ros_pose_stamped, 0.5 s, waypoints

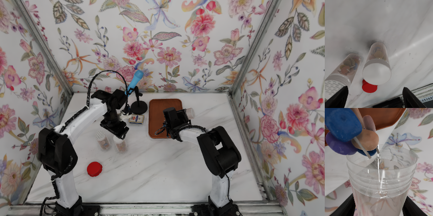R 461 -205 126, 79 -45 -41, 59 39 70, 63. L 323 153 163, -2 0 -100, -57 -82 1, 81. Camera -131 -63 894, 64 -1 -76, -1 -100 0
right_pose: {position: {x: 0.4606, y: -0.2054, z: 0.1262}, orientation: {x: 0.542, y: 0.643, z: 0.097, w: 0.532}}
right_gripper: {position: 0.0633}
left_pose: {position: {x: 0.3230, y: 0.1529, z: 0.1634}, orientation: {x: 0.954, y: -0.298, z: -0.008, w: 0.001}}
left_gripper: {position: 0.0811}

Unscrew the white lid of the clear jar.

right_pose: {position: {x: 0.4308, y: -0.1852, z: 0.1662}, orientation: {x: 0.646, y: 0.555, z: 0.252, w: 0.460}}
right_gripper: {position: 0.0451}
left_pose: {position: {x: 0.3210, y: 0.1550, z: 0.1374}, orientation: {x: 0.955, y: -0.297, z: -0.006, w: 0.002}}
